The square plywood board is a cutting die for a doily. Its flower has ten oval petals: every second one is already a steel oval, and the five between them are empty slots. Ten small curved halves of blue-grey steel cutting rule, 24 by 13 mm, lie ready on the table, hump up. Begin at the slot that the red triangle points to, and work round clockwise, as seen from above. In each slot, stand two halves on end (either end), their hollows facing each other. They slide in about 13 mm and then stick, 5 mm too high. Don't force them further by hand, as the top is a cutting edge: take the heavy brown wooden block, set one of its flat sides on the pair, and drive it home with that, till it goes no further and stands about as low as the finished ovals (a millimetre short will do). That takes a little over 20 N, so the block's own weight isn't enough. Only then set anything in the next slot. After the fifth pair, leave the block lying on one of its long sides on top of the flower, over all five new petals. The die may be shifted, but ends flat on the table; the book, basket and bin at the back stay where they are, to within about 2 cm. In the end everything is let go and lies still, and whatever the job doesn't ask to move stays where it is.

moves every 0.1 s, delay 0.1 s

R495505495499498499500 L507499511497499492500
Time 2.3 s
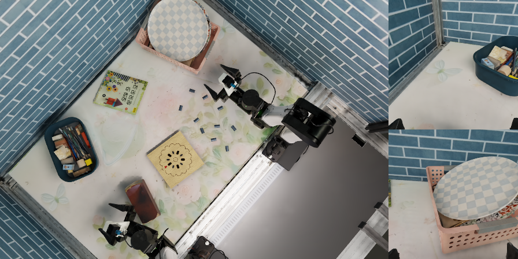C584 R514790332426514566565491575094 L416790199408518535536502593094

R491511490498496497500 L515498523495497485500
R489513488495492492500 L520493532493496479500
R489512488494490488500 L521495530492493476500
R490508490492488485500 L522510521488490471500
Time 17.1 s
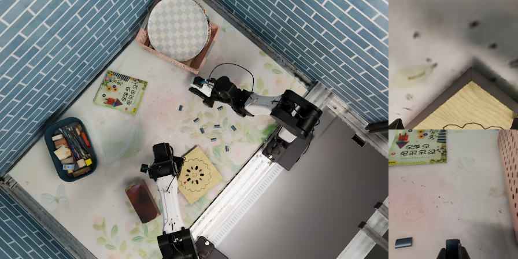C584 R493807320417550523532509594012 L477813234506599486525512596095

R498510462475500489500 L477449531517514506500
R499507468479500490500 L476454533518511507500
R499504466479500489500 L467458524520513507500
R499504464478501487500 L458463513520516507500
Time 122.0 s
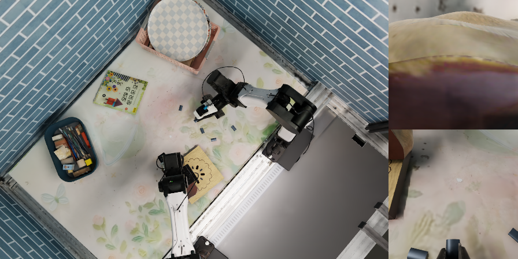C584 R499810290431551449443504582012 L484805230503600501582497557074

R500490492494511479500 L475492462500503501490
R501494491494510480500 L477495462499503501490
R502497489494510479500 L476495460498503501490
R502499489494510478500 L476495460498504501490
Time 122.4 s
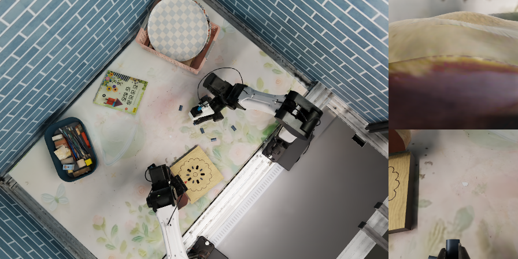C584 R499805286436558449449518584012 L475803221502600501582497557074

R501499490495509480500 L479495463498504501490
R501499490496509480500 L478496460498504501490
R502500490497509479500 L478497458497504501490
R501500490497508480500 L480498460497504501490
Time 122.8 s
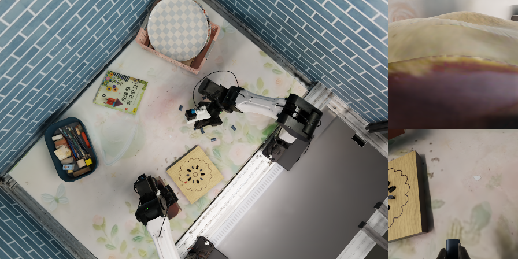C584 R499805281445566448458532585012 L466802212501600501582498557074

R501501488498509478500 L489498471497504500490
R502504485498510475500 L499498482498505500490
R503507482499510471500 L504499489498504500490
R503509482499510469500 L507499491499504499490
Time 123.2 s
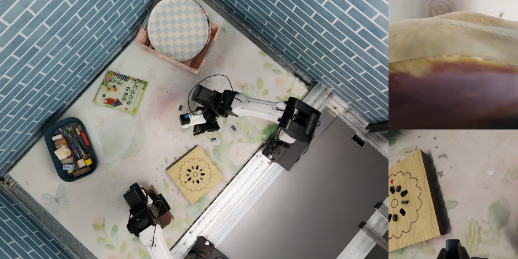C584 R498803275455573448468541585012 L460802205500600499582501557074

R505511483501511468500 L507499492
R507511483503512467500 L507499492
R508511482505512467500 L506499493
R508510483507512468500 L504499495
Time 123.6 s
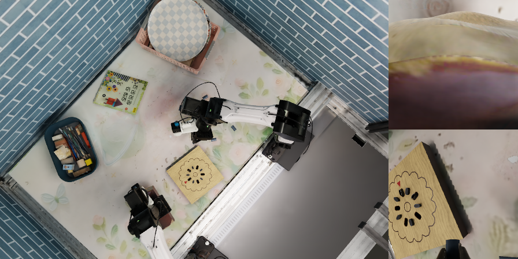C584 R496803267472581449484548586012 L461802204500600499583501555074

R509511484509512468500 L503500497
R510510484511511468500 L502501499
R509510484513511469500
R510509484515511470500
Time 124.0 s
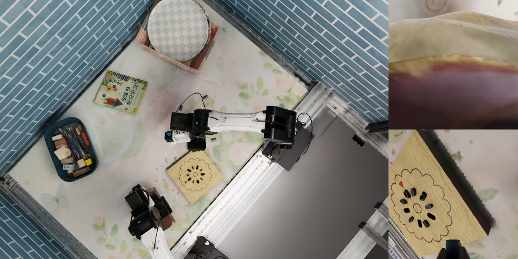C584 R496803259491589455502546589012 L462802203500600498584501554074

R511509484518511471500
R512508485520511472500
R512508486522510473500
R513509488523510475500
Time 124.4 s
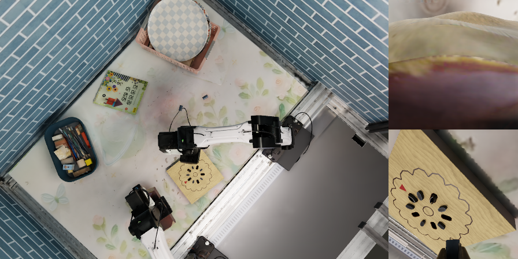C584 R495804250509593465516533593012 L462802203500600498584501554074

R513508496520508480500
R514510501517506484500
R513511504514504487500
R510512504512503489500
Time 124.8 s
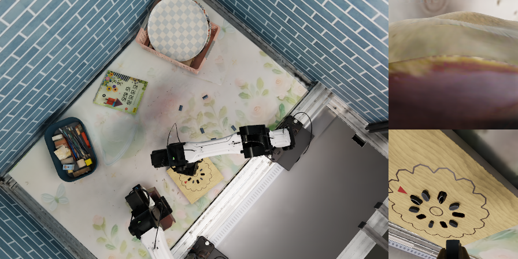C584 R496806244522595477524518595012 L462802203500600498584501554074

R507513503511502491500
R507513501510500492500
R506512500510500492500
R505511501510500493500
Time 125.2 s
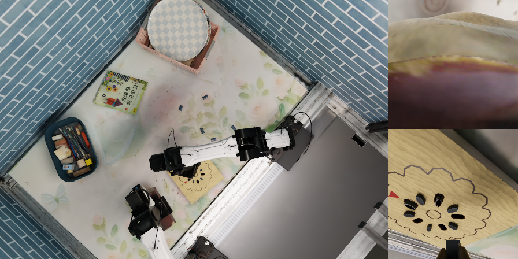C584 R497808243527594481526512596012 L462802203500600498584501554074

R505511502510500493500
R506509505509500494500
R506507507508500494500
R506506508507500495500
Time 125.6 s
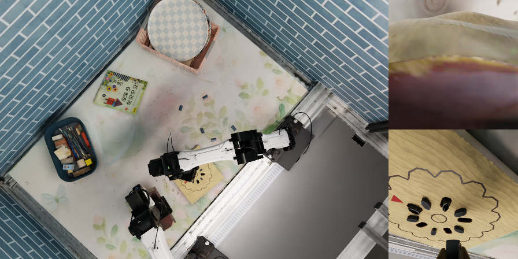C584 R497809241529594483526509596012 L462802203500600498584501554074

R505506508507500496500
R505506508506500496500
R505506508506500496500
R504506507505500496500
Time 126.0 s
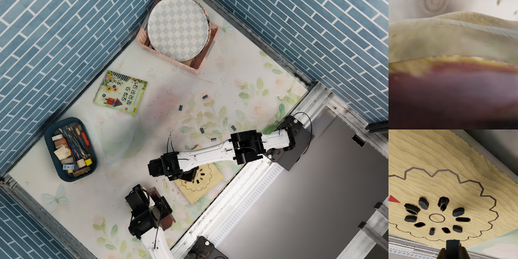C584 R497810241530594485527507596012 L462802203500600498584501554074

R503504505504500497500
R502501502
hold
hold
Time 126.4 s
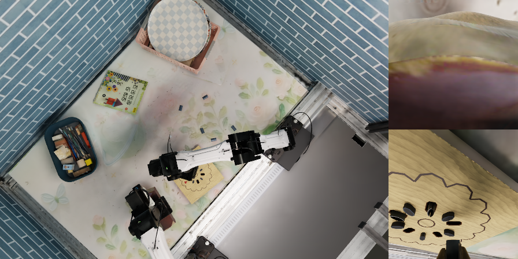C584 R498811243533594489527502596012 L462802203500600498584501554074

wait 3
R499503500
R499506500500500499500
R500509500
R500511500500500498500
R500513500500500497500
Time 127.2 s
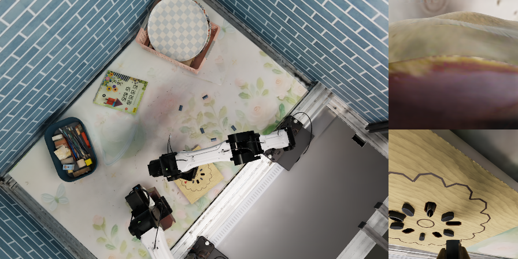C584 R498812243534593489527501596012 L462802203500600498584501554074

R499514500
R499511499
R499506500
R498503500
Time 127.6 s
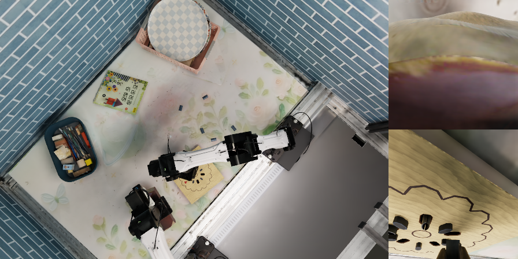C584 R499814243537592490527500596012 L462802203500600498584501554074

R498503500
R498503500
R498503500
R498503500
R499503500
R500502500
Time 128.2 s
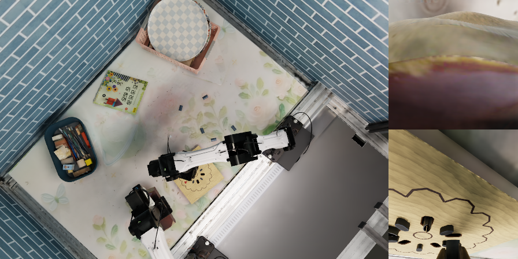C584 R498815243536593490527500596012 L462802203500600498584501554074

R500502501
R501502501
R501502501
R502502500
R501501500
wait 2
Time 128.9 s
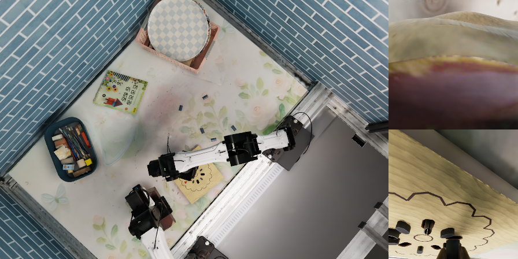C584 R498815243536593490527500596012 L462802203501600498584501554074

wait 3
R501499500
R501500500
R501501500501500499500
hold
R501502500
R501503500500500498500
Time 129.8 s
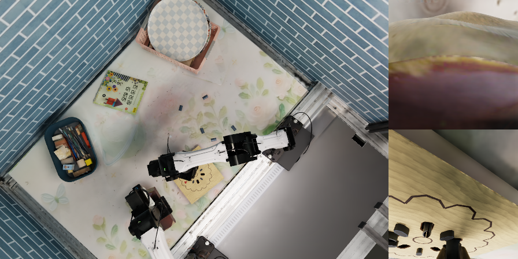C584 R498816243537592490527500596012 L462802203501600498584501554074

R501503500
R502503500
hold
hold
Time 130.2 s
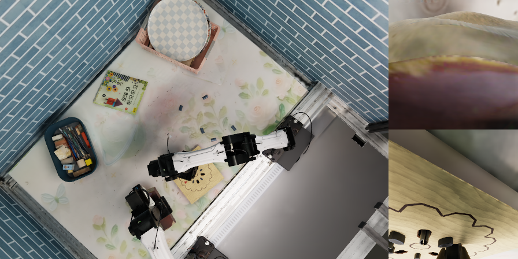C584 R499817243538592490527499596012 L462802203501600498584501554074

hold
hold
R500500500500500499514
R500500500500500499512
R500500500501500499507
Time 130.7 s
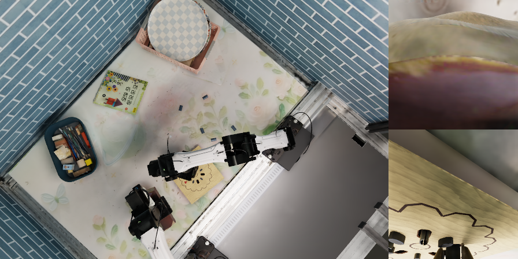C584 R499817243538592490527499596020 L462802203501600498584501554074

hold
hold
R499498500
R499495500500500502500
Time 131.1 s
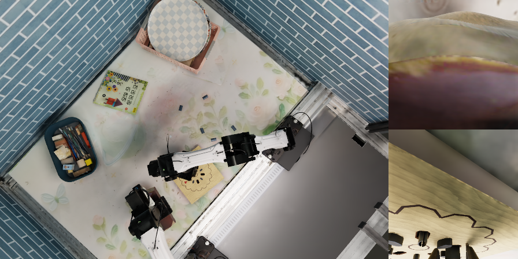C584 R499817243539592490527499596024 L462802203501600498584501554074

R500492500
R499487500499500504500
R499482499499500505500
R499475499498500507500
R499469500498500509500
R500472509498506508500
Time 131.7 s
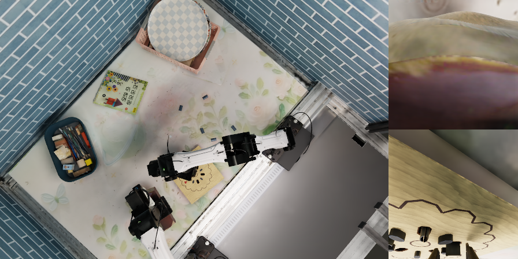C584 R499816243538592490527500596024 L462802203501600498584501554074

R500479519498513506500
R501488527498519505500
R498494534498525505500
R496494534497527506500
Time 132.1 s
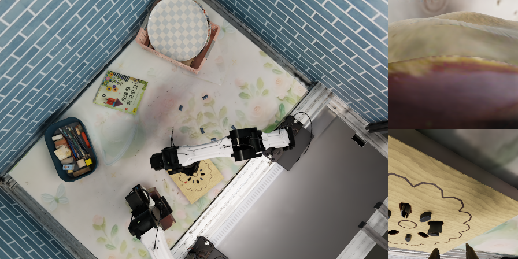C584 R501812249535593486536500593024 L462802203501600498584501554074

R493492531497527508500
R492491529497527509500
R492492529497527509500
R492492529497527509500
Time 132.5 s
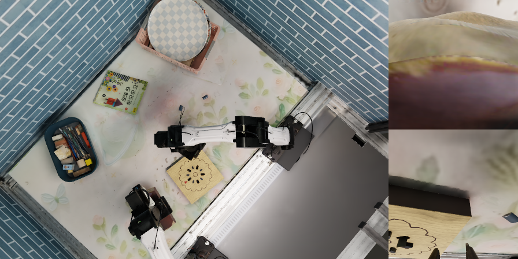C584 R502813261530593477560501580024 L462802203501600498584501554074

R492493530497527509500
R492493530497527509500
R492493527497525509500
R491492520498519509500
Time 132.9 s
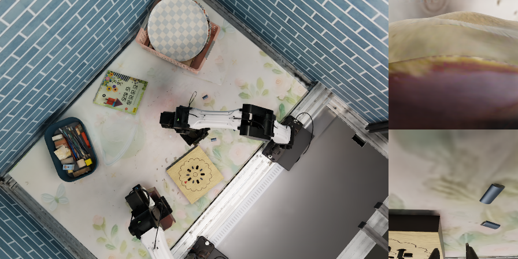C584 R503813272520593469579503561024 L462802203501600498584501554074

R491493515498515508500
R491494512499511507500
R493494512499510506500
R494494512499509505500
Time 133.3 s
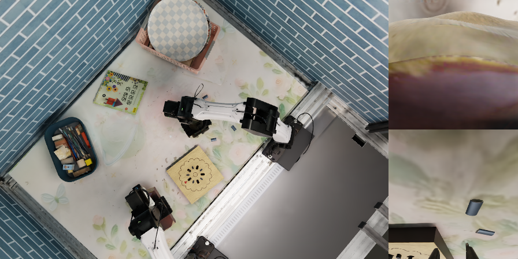C584 R502814277514593465587506550024 L462802203501600498584501554074

R495495511499508505500
R496495510499507505500
R496496509500506505500
R497496509500506504500
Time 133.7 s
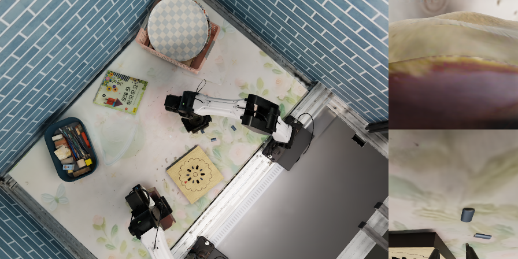C584 R502814281511593464590506544024 L462802203501600498584501554074

R496496507500506504500
R496495505500505504500
R496495503500503504500
R496495501500503504500
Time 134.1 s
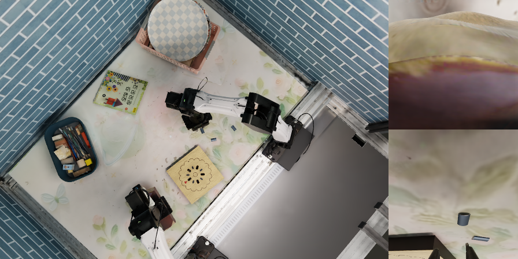C584 R502814283510593464591506541024 L462802203501600498584501554074

R496495501500502504500
R496495501500502504500
R497495501500502504500
R497495501500502504500
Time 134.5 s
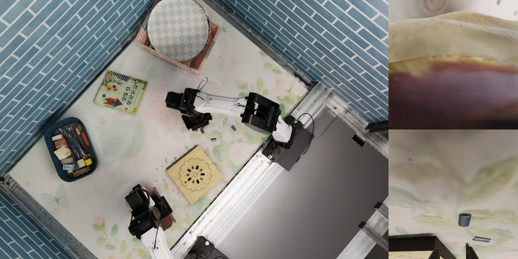C584 R501815283509593464591507540024 L462802203501600498584501554074

R497495501500501503500
R497497501
hold
hold
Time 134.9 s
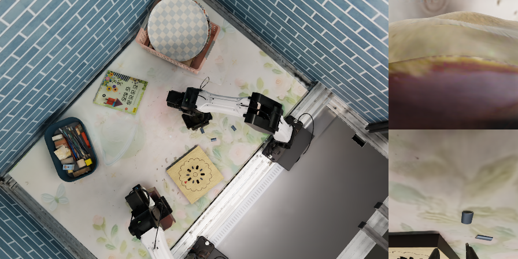C584 R501813283506593463592510539024 L462802203501600498584501554074

hold
R503508501499500497500
R506516501498501494500
R508523500497501492500
R510530499497500490500
R510530497497500490500
R510526497497499491500
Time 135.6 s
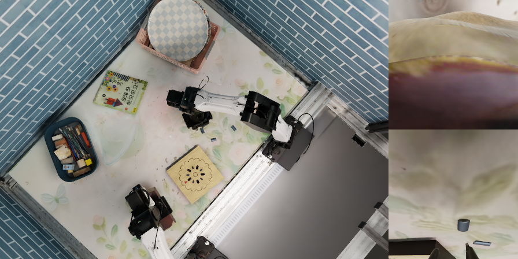C584 R502817283509592462592507538024 L462802203501600498584501554074

R509521497498499492500
R509519497498499492500
R509518497498500493500
R508516497498499493500
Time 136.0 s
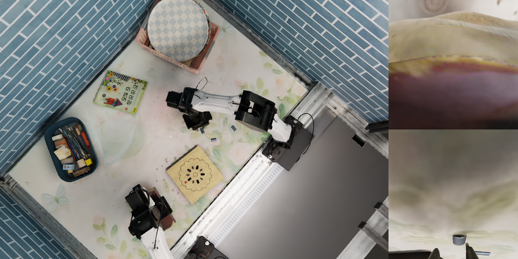C584 R503821283513591461593503538024 L462802203501600498584501554074

R507513498498499494500
R507512498498499495500
R506510498499500495495
R506509498499500496495
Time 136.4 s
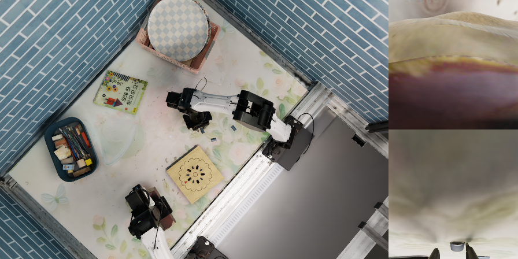C584 R503822283514591460593502538023 L462802203501600498584501554074

R506509498499500496495
R506508498499499496495
R505507498499499497495
R504504499499500498495
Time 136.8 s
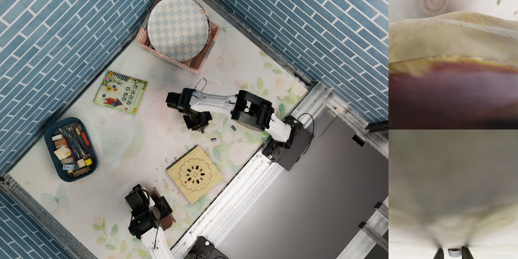C584 R504824283516590460593500538016 L462802203501600498584501554074

R503502499500500498495
R502502499500500499495
R502502499500500499495
R502502499500499499495
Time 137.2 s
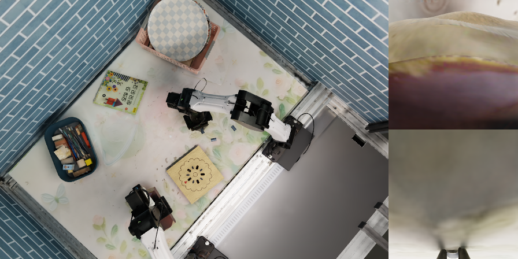C584 R504824283517590459593500538012 L462802203501600498584501554074

R502502499500499499495
R497489501501500504508
R493477503503500508500
R493477502503500508500
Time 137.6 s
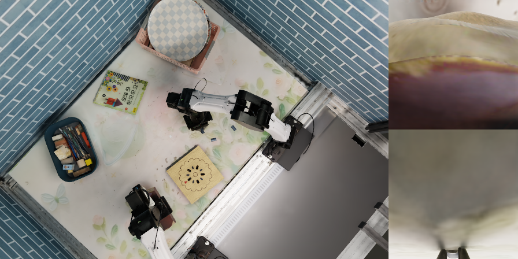C584 R504824282517590459593500538012 L462802203501600498584501554074

R492478502503500508500
R491480503503500507500
R492482503502500506500
R492483503502500506500
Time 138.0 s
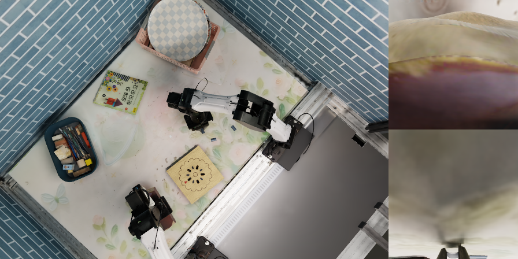C584 R504822282516590460593501538012 L462802203501600498584501554074

R492483503502500506500
R493484502502499506500
R494488502502500505500
R496494502
R498499501
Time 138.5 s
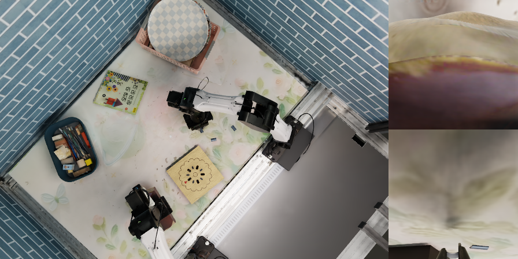C584 R503818283511592461592505538012 L462802203501600498584501554074

R499502501
R499502501
R499501501
R499501501
R499501500
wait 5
R500495501504497504500
R500489501508495509500
